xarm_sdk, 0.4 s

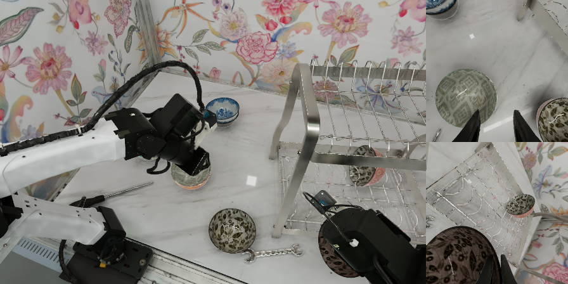R 171 -200 210, 77 5 -63, 58 -48 66, 9. L 244 156 156, 48 -25 -84, -38 -92 6, 38. Camera -130 -29 717, 60 24 -76, 34 -94 -2
right.set_servo_cartesian([170.7, -200.3, 210.4, 133.7, -23.3, 72.8])
right.set_gripper_position(78)
left.set_servo_cartesian([244.5, 156.2, 155.7, 176.2, -32.3, -20.5])
left.set_gripper_position(346)

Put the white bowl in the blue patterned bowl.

right.set_servo_cartesian([216.0, -242.2, 214.5, 116.9, -13.6, 71.3])
right.set_gripper_position(0)
left.set_servo_cartesian([246.7, 158.7, 141.7, 188.1, -26.0, -25.0])
left.set_gripper_position(348)
